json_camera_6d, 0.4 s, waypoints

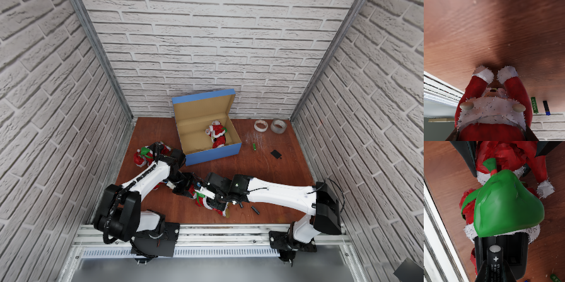R 7 259 764, -33 42 84, 34 -78 52, 13. L -90 242 813, 51 65 57, 31 -75 58, 48. Camera 886, 4 -61 -79
{"right": {"position": [0.007, 0.259, 0.764], "rotation": [-0.879, -0.462, -0.119, 0.340, -0.782, 0.522], "gripper": 0.013}, "left": {"position": [-0.090, 0.242, 0.813], "rotation": [-0.803, 0.125, 0.583, 0.307, -0.751, 0.584], "gripper": 0.048}}

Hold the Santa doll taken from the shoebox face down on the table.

{"right": {"position": [0.000, 0.267, 0.775], "rotation": [-0.879, -0.457, -0.137, 0.325, -0.783, 0.530], "gripper": 0.009}, "left": {"position": [-0.090, 0.242, 0.813], "rotation": [-0.803, 0.124, 0.583, 0.308, -0.751, 0.584], "gripper": 0.043}}
